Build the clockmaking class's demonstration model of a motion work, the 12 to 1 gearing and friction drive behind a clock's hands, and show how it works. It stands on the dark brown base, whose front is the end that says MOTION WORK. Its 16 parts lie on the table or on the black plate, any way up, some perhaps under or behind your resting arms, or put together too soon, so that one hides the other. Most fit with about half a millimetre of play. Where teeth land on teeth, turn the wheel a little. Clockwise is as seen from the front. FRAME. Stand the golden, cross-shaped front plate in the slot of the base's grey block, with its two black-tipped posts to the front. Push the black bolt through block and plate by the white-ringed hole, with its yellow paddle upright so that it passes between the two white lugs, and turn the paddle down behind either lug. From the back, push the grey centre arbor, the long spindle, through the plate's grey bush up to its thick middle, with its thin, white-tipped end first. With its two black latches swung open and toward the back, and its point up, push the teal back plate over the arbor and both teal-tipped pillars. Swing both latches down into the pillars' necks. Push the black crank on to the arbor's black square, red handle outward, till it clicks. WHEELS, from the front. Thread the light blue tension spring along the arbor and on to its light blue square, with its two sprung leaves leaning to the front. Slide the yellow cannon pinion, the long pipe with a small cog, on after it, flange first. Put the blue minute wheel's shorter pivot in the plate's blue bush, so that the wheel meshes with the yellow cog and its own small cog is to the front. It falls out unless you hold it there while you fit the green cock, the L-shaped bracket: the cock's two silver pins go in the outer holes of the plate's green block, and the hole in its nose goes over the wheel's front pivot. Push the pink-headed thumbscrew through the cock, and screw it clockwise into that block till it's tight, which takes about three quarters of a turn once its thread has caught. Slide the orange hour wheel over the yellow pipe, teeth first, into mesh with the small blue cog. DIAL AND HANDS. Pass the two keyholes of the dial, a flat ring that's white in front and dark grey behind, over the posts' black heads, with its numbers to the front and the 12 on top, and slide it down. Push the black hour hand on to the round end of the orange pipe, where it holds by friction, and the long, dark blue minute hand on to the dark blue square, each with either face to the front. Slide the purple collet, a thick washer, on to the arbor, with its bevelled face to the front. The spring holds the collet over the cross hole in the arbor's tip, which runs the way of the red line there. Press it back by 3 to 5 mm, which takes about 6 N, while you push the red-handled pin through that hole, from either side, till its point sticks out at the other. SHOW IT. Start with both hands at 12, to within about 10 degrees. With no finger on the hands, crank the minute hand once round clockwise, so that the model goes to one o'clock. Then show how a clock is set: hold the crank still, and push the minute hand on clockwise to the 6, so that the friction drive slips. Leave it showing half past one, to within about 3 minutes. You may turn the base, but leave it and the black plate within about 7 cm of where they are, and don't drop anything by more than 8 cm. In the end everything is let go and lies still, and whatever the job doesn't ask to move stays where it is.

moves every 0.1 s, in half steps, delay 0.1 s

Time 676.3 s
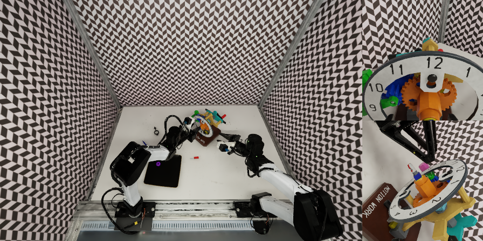C551 R550671363429525566521418553037 L518673381571513569570491429052

L443496546457478513500
L447538546449476516500
L447574542443476518500
L449592538441476518500
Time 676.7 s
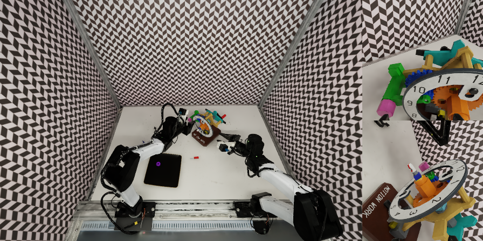C551 R550671363429525566521418553037 L509670388562529573579482441052

L449600540443474516500
L464590531455480513500
L462592529457480513500
L458586529457478513500
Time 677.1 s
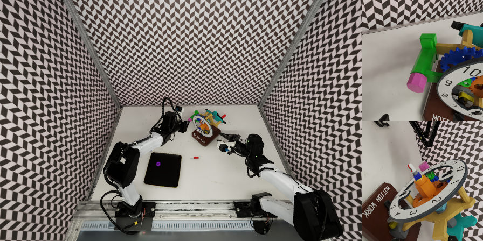C551 R550671363429525566521418553037 L502681392551549570586475455052

L466564530467482510500
L460562533465480511500
L454566531459478513500
L443568538453472513500
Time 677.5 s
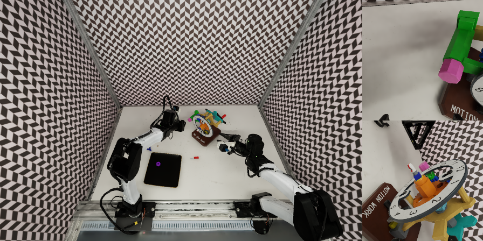C551 R550671363429525566521418553037 L496687396543561566590472467052

L432572537449470516500
L426572525447470516500
L425570515445470516500
L422566506443470516500
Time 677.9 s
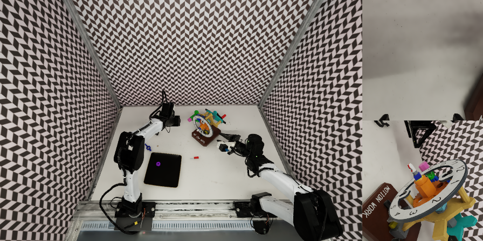C551 R550671363429525566521418553037 L485693405529577557595472489052

L420562500441468516500
L415558488441468516500
L412556476439468516500
L409554460437468516500
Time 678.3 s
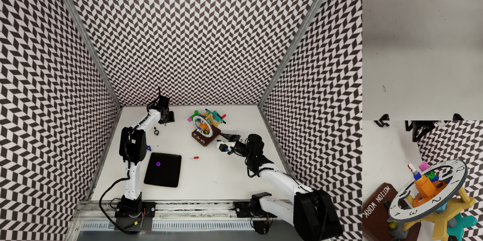C551 R550671363429525566521418553037 L474695408518589542597476510052

L410550452437468516500
L434546451449478514500
L442542444451480512500
L450540443455484511500
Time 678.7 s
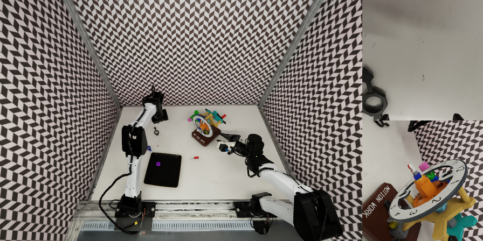C551 R550671363429525566521418553037 L463697406509596525595484527052

L450534451459484511500
L457534457463486509500
L465540460469488508500
L474546466472492508500
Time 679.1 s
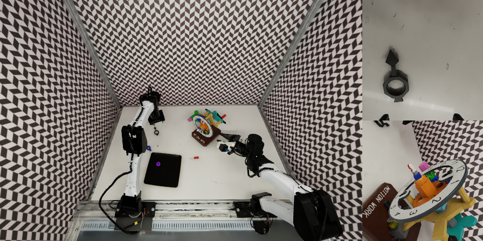C551 R550671363429525566521418553037 L457697403506599514593489536052

L480548467474494508500
L482550473476496508500
L482550475478494506500
L480546479480494505500
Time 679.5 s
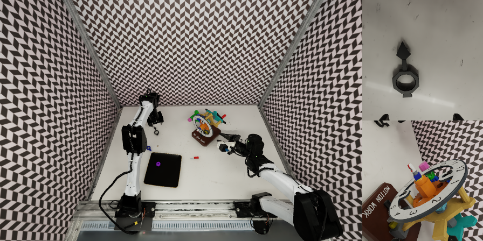C551 R550671363429525566521418553037 L456700400505600509592492538052

L480544479482494505500
L484544479482496505500
L488544479482498505500
L491542481482500505500
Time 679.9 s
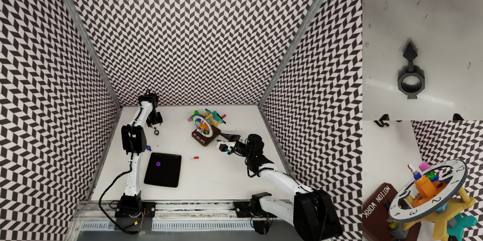C551 R550671363429525566521418553037 L454700400504600508591493540052

L491540481482500505500
L491540481484500505500
L491536483484500505500
L493528484488500505500
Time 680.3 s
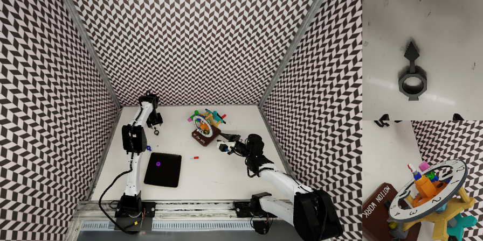C551 R550671363429525566521418553037 L454703399504600505591495540052

L495518488490500503500
L498504494
hold
L500494504
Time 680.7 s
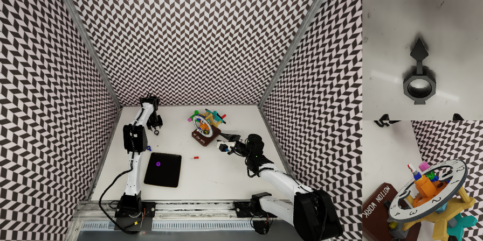C551 R550671363429525566521418553037 L453706397502600500591498541052

L500494504
L500496504
hold
hold
hold
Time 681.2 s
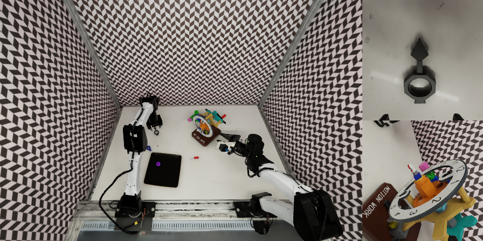C551 R550671363429525566521418553037 L453705398502600501591498541052

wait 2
L500516506504500500500
L501530512
L501530508
L501530508
L500534504
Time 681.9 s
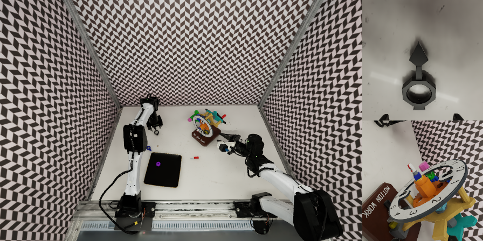C551 R550671363429525566521418553037 L453708399502600501591497541052

L498538502
L498530502
L498526502
L498524498
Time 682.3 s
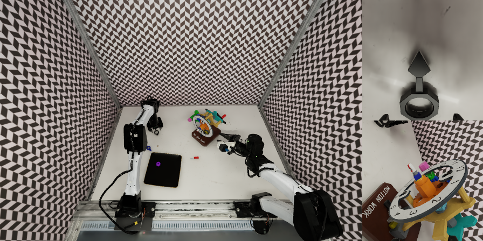C551 R550671363429525566521418553037 L453713398502600500591498541052

L500520498500500502500
L500514500
L500510502
L500510500
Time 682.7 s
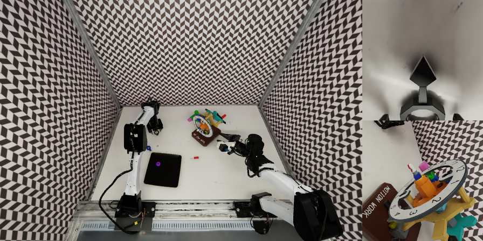C551 R550671363429525566521418553037 L453716398502600500591498541052

L500508498
L500506498
L500506498
L500504498
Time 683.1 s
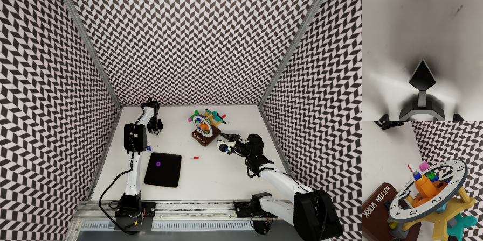C551 R550671363429525566521418553037 L453716398502600500591498541052

hold
hold
hold
L502498500
L502496502
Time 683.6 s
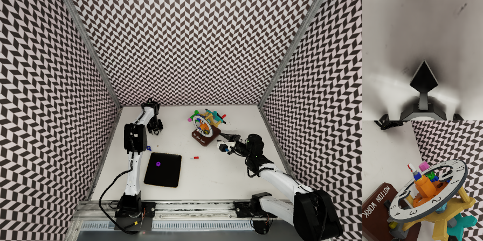C551 R550671363429525566521418553037 L452717397501600500591499541052

L502496502
L502496502
L502496502
L502496502
L502496502
L502496502
L500496502
L500496502
L500496502
L502496502
L502498502
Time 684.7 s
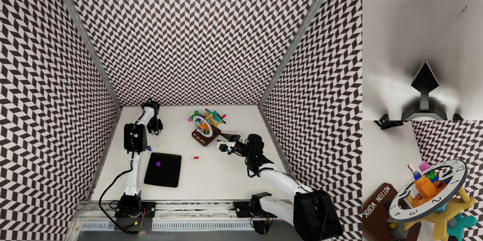C551 R550671363429525566521418553037 L452717398501600501591499541052

hold
hold
L502500500500500498460
L502498500500500498460
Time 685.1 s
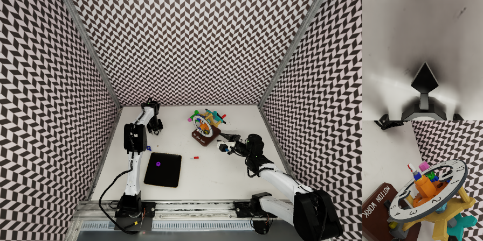C551 R550671363429525566521418553037 L452717398501600501591499541034

L502500500500500498466
L504498500500500498466
L504500500500500498466
hold
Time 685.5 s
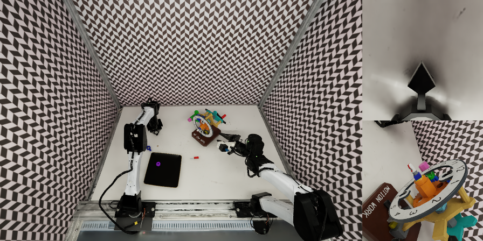C551 R550671363429525566521418553037 L452717398501600501591499541034

hold
hold
hold
hold
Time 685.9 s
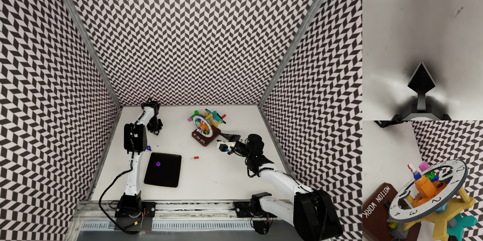C551 R550671363429525566521418553037 L453717398502600501591498541034

L500476500
L500452500
L513442511512510497490
L525446516520520497490
L537464519526530496490
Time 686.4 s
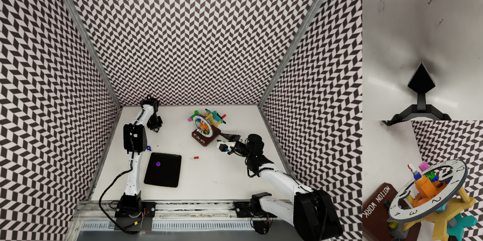C551 R550671363429525566521418553037 L453711400502600505591496540034

L548468533536536493490
L555470542544540493490
L554472548550540492490
L556468550554540494490
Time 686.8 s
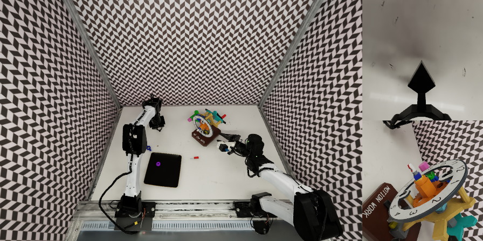C551 R550671363429525566521418553037 L460709402507598517597489522034

L560464552558538494490
L566460551560538492490
L570456549562536492490
L573454543563534490490
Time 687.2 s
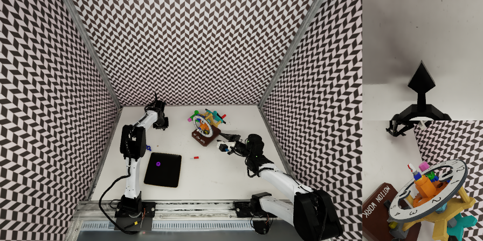C551 R550671363429525566521418553037 L467709404513593533599484505034

L575450537565532487490
L578444527567532485490
L580438522569530483490
L581430510571530479490
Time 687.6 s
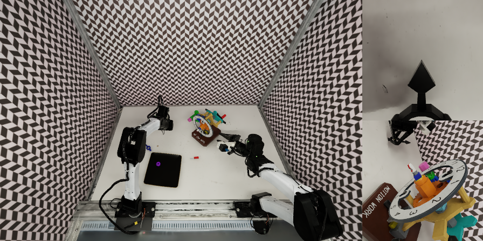C551 R550671363429525566521418553037 L477708404524584550597481486034

L580424502573528477490
L580418490572528475490
L577410483572526475490
L572404473572526473490
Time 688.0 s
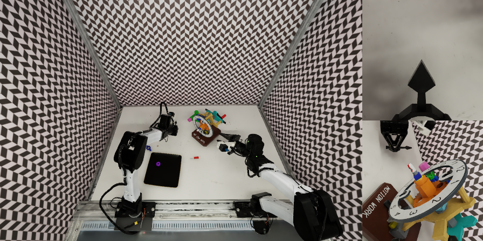C551 R550671363429525566521418553037 L487707398537568563592478468034

L570398465572526473490
L551406478561520478490
L548406475559520478490
L548404465559520478490
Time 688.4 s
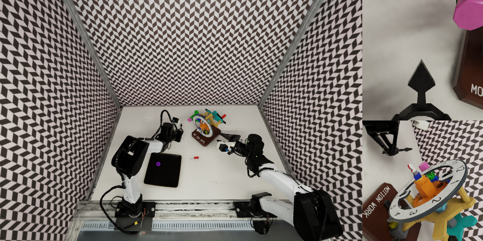C551 R550671363429525566521418553037 L497702391552547571585479452034

L539416461553518480490
L547416451553520478490
L548412448556520476490
L541416451551518478490
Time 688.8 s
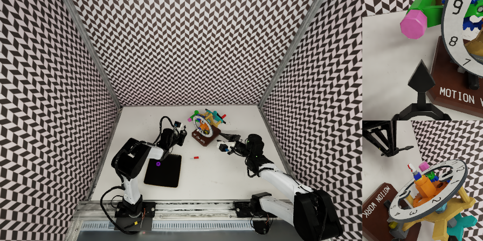C551 R550671363429525566521418553037 L503698383561532573579482442034

L538416447551518478490
L533418452549516479490
L529426450545514481490
L525436454539514483490
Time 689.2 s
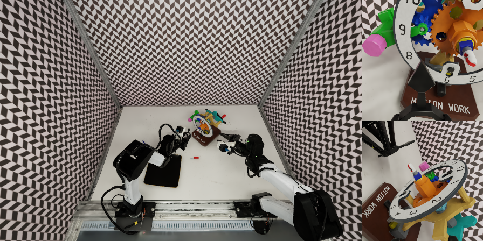C551 R550671363429525566521418553037 L509691376569515571573487432034

L514450469531510486490
L513464485523506490490
L516474495520504493490
L520480497516504495490
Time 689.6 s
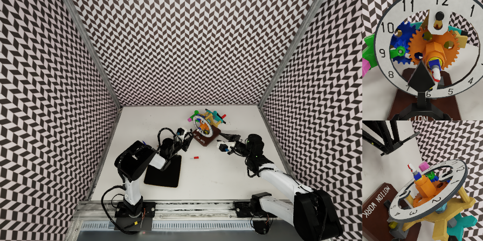C551 R550671363429525566521418553037 L512687373572507569569489429034

L520476503516502493490
L519470507518502493490
L519470507518502493490
L517472507516500493490
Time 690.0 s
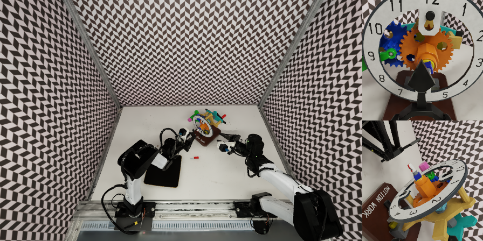C551 R550671363429525566521418553037 L515687374573505568568490427034

L514474503514500493490
L508476501514500495490
L502478502512500495490
L500482502512498495490
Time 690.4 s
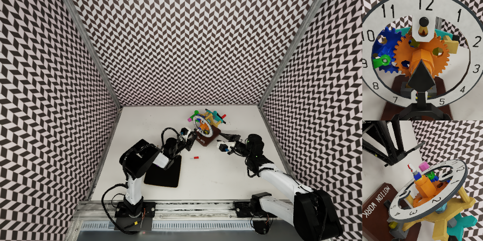C551 R550671363429525566521418553037 L517686374574504567567490426034

L500482502512498495490
L500482500512498495490
L500480500512500495490
L500482500510500495490
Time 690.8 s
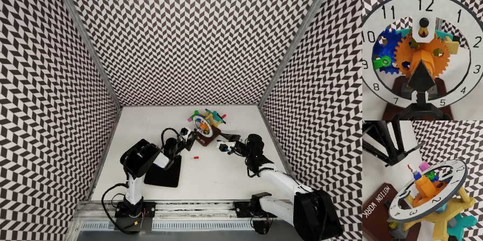C551 R550671363429525566521418553037 L517685375574501567567492426034

L498488500506500498490
L500494500
L500500500
hold
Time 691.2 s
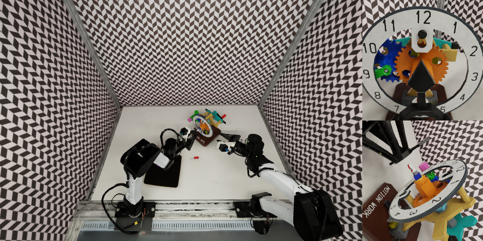C551 R550671363429525566521418553037 L517684375574498567567493426034

hold
L502502502
L504502504
L506502506
L507504508
L508508505
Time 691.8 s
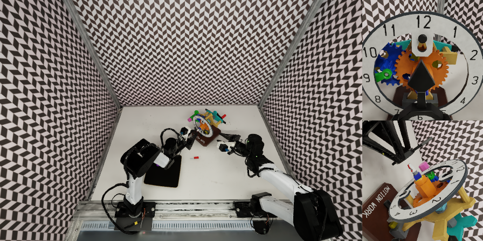C551 R550671363429525566521418553037 L518682376574497567567494426034

L508512505
L508512505
L508514505
L509514507
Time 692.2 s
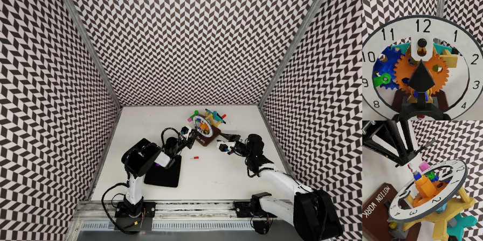C551 R550671363429525566521418553037 L519682376574496567567494426034

L509514507
L509516507494498504490
L508518505494498504490
L508520505494500504490
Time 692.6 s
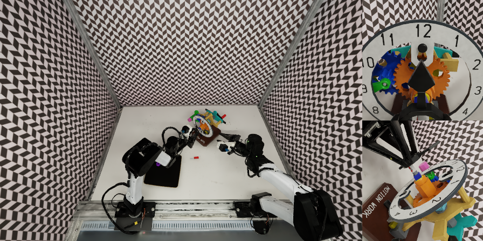C551 R550671363429525566521418553037 L520681377574495567567494426034

L509520507494500504490
L509518507494500504490
L509518507494500504490
L509518507494500504490
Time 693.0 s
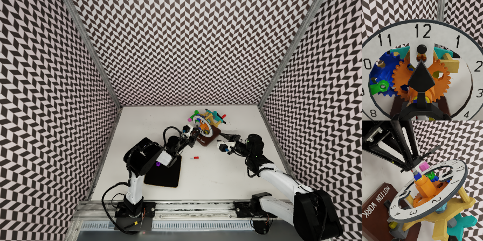C551 R550671363429525566521418553037 L521681378574495567567494426034

L509520507494500504490
L508520505492500505490
L508518505492500505490
L508518505494498504490
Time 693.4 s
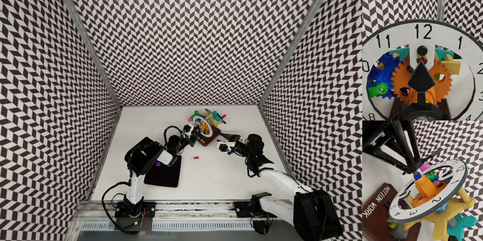C551 R550671363429525566521418553037 L522681379574495567567494426034

L509518507494498504490
L509518507494498504490
L509518507494500504490
L509518507494500504490
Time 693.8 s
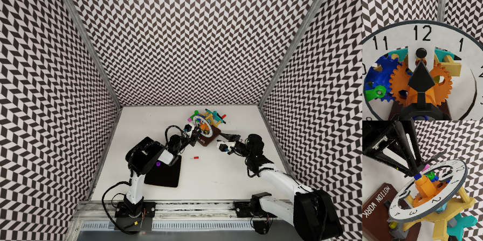C551 R550671363429525566521418553037 L523681380574495568567494426034

L509518507494500504490
L509518507494500504490
L511518507494500504490
L508518505494500504490
